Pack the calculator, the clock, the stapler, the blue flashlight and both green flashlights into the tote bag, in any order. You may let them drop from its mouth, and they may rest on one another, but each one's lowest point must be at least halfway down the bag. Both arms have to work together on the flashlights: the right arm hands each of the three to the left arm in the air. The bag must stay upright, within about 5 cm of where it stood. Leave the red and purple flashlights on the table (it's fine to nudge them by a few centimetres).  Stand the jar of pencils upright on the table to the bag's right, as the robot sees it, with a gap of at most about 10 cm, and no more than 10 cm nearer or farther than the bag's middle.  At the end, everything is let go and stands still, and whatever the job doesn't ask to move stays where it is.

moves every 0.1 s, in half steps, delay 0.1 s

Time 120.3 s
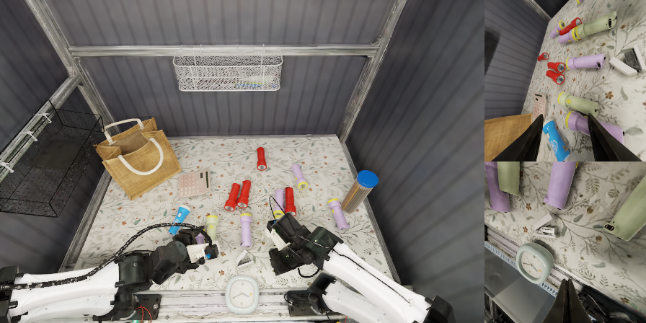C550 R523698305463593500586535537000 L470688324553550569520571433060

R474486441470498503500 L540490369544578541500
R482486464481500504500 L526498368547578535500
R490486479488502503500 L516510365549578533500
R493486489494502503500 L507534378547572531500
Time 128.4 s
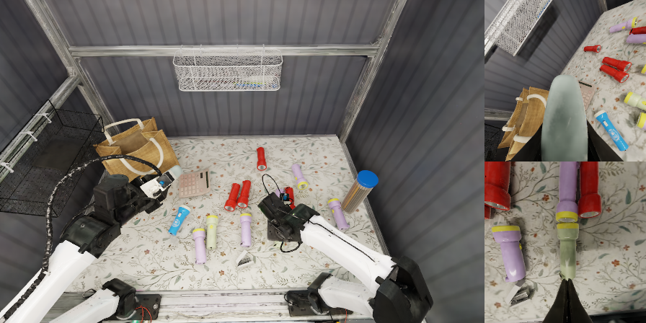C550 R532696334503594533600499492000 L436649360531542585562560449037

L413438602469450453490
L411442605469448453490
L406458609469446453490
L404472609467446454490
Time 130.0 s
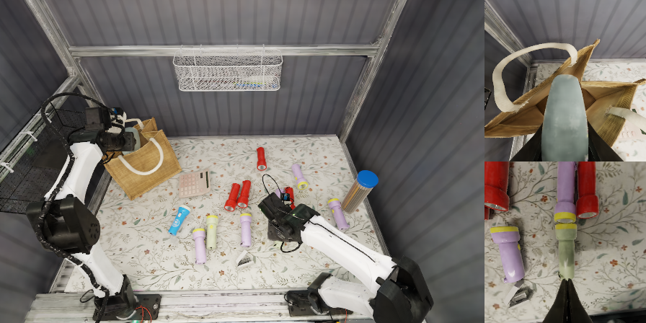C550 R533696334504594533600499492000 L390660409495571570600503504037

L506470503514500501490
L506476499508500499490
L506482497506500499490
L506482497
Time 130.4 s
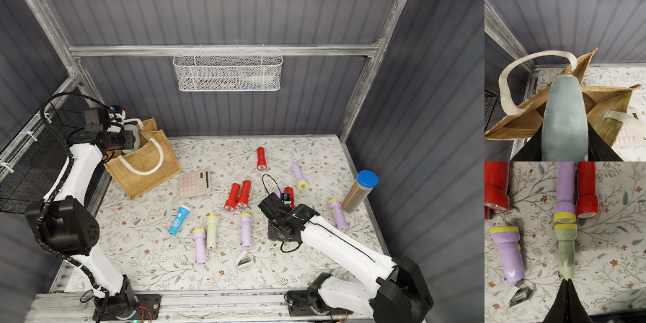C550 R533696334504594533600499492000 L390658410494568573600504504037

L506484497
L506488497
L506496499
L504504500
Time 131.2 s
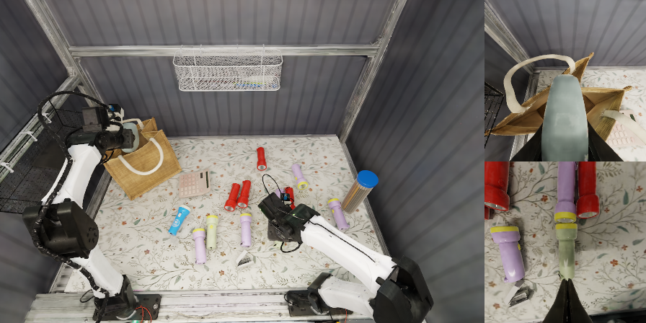C550 R533696334504594533600499492000 L390655410494566575600503504037

L502504502
L502504502
L500504502
L500504502
L500504502
L500504502
L500504502
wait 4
R500500502500500500540 L500502500500500500539
R500502502500500500540 L500502500500500500539
R500502502500500500540 L500502500500500500532
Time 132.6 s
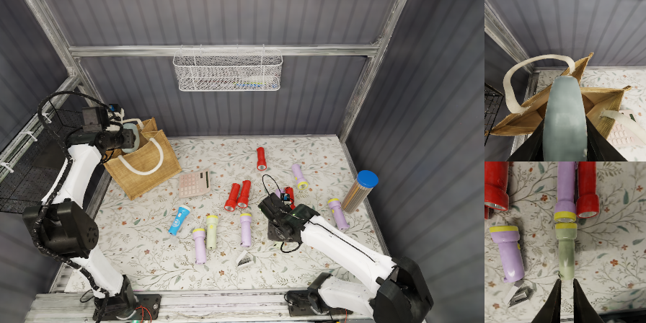C550 R533696334504594533600499492027 L390655410495566575600503504057

R500502502500500500522
R498500502500500500514 L502476484
R498500502 L503450468
R501524514 L531420437502508496500
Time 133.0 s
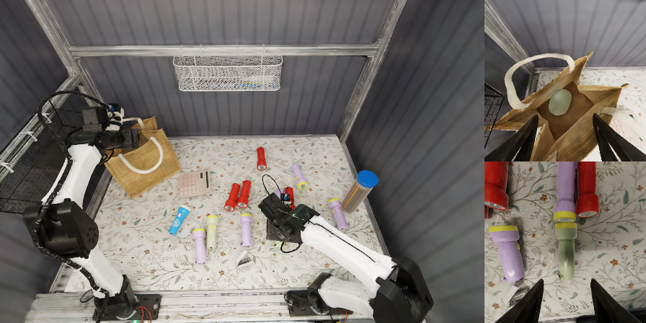C550 R533696334504594533600499492060 L390654410495566575600503504074

R501546526 L556398409507516491500
R501564528 L602424390514532483500
R495566526 L636456387519546476500
R490556521506498505500 L656504393519554470500
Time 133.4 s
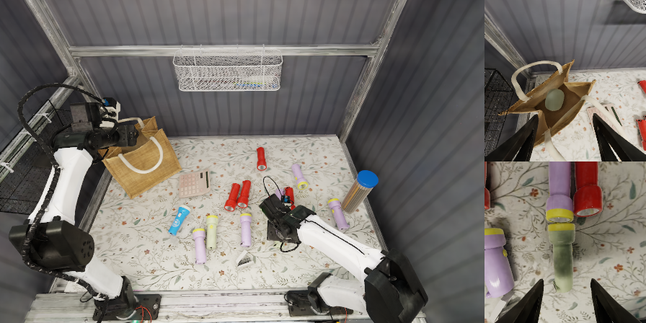C550 R535704335506595530599497490060 L399641399505560580600499495074

R488550519506498505500 L660518412522558466500
R488540517506498505500 L659514422528558465500
R488534515506498505500 L661498424534558463500
R491520513506498505500 L659484422538558462500
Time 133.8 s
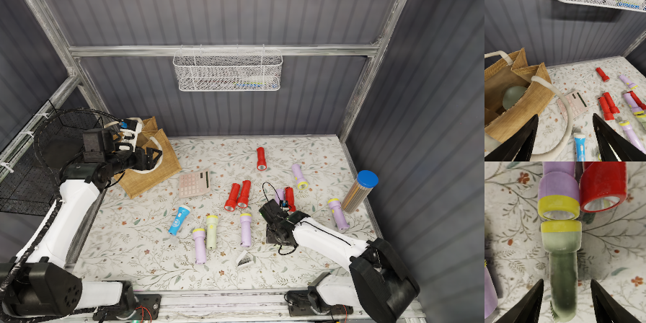C550 R534714336505595531599498490060 L428649381541550577591483463074

R493508511 L657476420540558462500
R495502510 L645476424538552464500
R497502506 L634476429536548465500
L609476441531540469500
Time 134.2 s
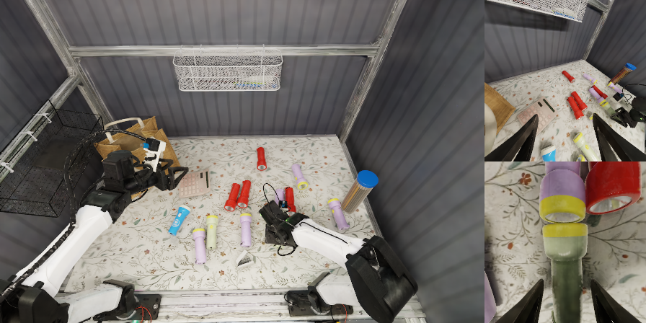C550 R533715338504594533600499490060 L450650370566532568575477438074

L590474449529534471500
L562472462525524476500
L545474470520518482500
L524480484513510487500
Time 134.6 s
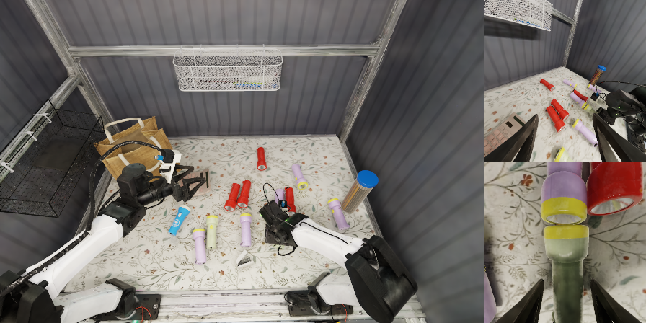C550 R533715338504594533600500491060 L465649363581516557559476423074

L509492491507504493500
L502504496
L500510496
L500514496
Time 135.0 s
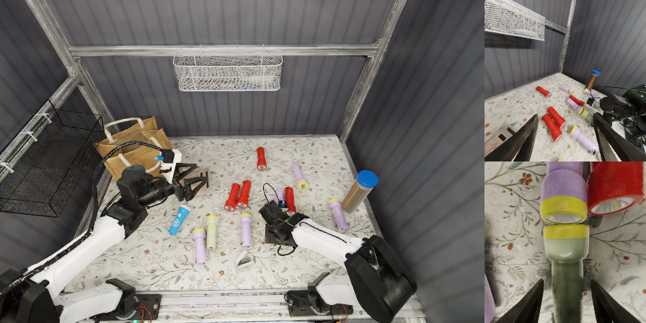C550 R533715338504594533600499491060 L467646362583510555556478420074

L500516496
L500514496
L500506496
hold
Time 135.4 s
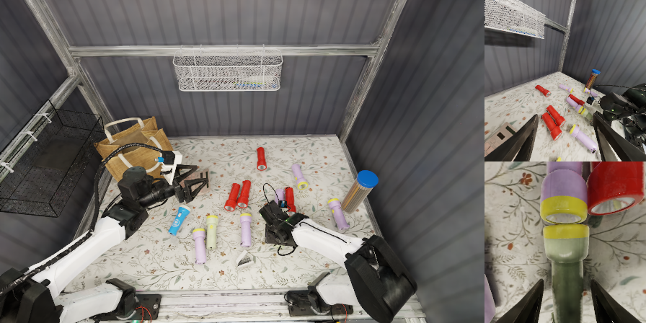C550 R533715338504594533600499491060 L467648361583510555556477420074

hold
hold
R500498500500500500460
R500498500500500500460
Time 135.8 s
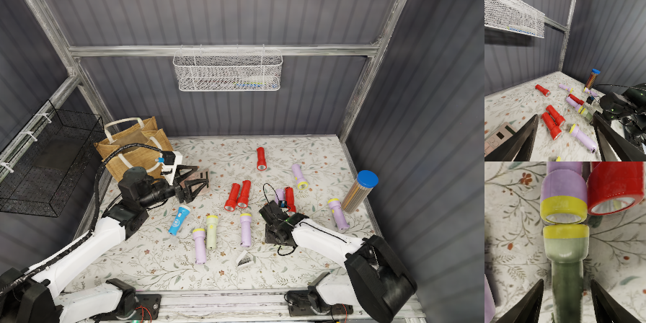C550 R533715338504594533600499491051 L467648361583511555556477420074

R500498500500500500460
R500498500500500500465
R500498500500500500465
R500498500500500500465
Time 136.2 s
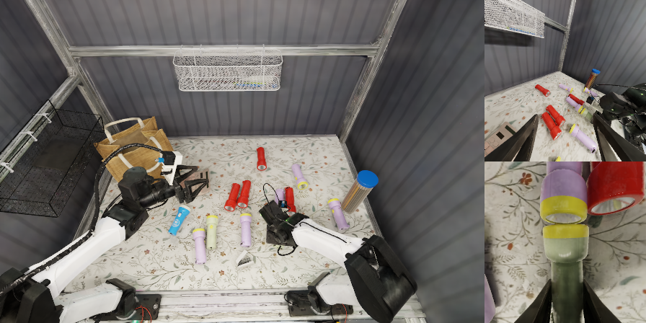C550 R533715338504594533600499491036 L467648361583510555556477420074

R498466500
R498436500
R483394512513490507490
R465364527528478517490
R446378537546462525490
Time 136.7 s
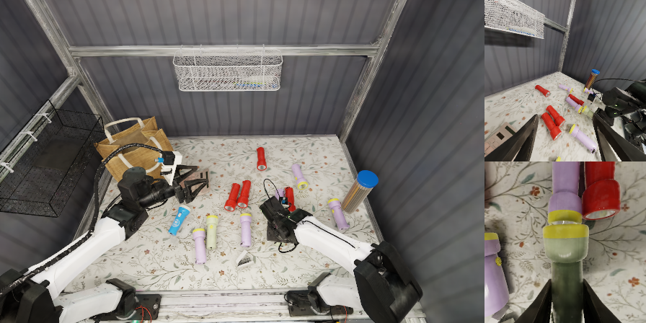C550 R532703340500593537600503493036 L467647361583510555556477420074

R429402543555448530490
R414426549563440535490
R402434558570434539490
R393424567578432544490
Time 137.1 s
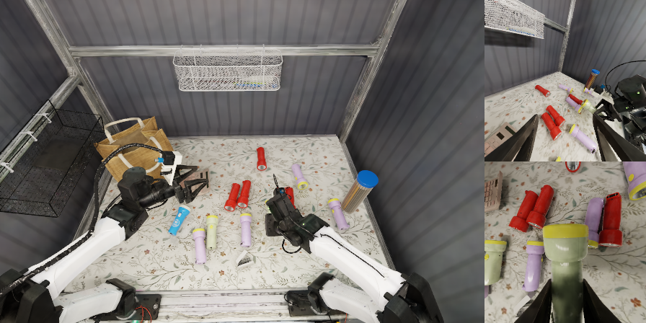C550 R525694343479582554598515516036 L467647361583510555556477420074

R386406577585430549490
R381388580591430554490
R377376578595428556490
R378368570599426558490
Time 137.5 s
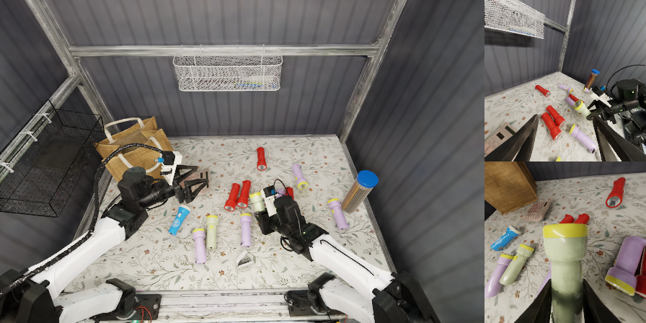C550 R511692354445555562582523553036 L467647361583510555556477420074

R381356562602424561490
R382340554602428561490
R382332550602430561490
R387322543589444551490
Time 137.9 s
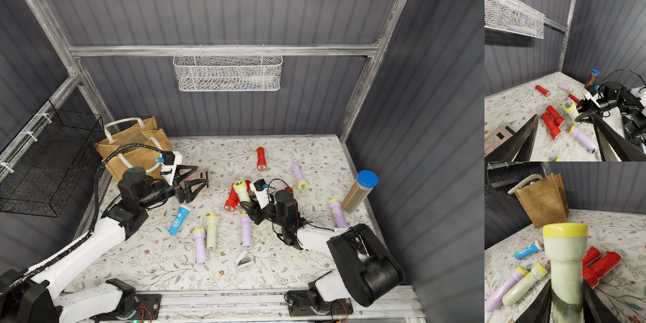C550 R498689363421529555561522576036 L467647361583510555556477420074

R402316532576462540490
R431338509557478528490 L522504516
R446382498538486518490 L547506533
R466432495523490510490 L567508549
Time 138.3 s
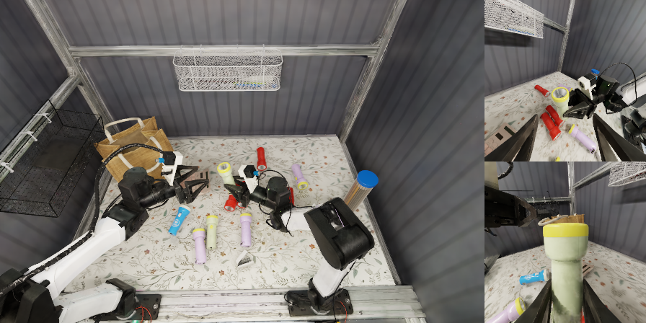C550 R484671370410501544544508589036 L469649361584511554555477420074

R482450496515494508490 L568494561
R488460497513496507490 L551476555509494495500
R488464495511496507490 L537466546511492495500
R488462495513496507490 L519466532511492495500
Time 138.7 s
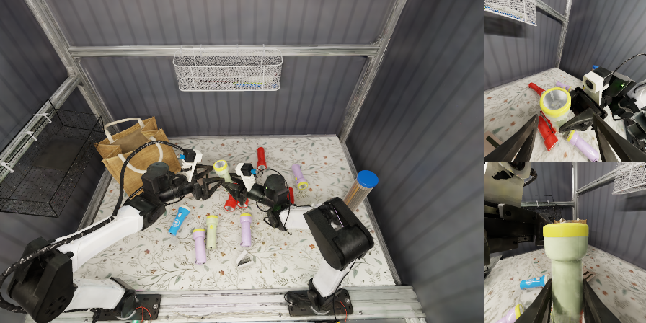C550 R483668370410498543543505590036 L479653367584515552554475420074

R488462497513496507490 L509470525509494495500
R490464497511496507490 L502474520507496495500
R494470497510498505490 L502478518506496497500
R498484498506498505490 L502478518506496497500
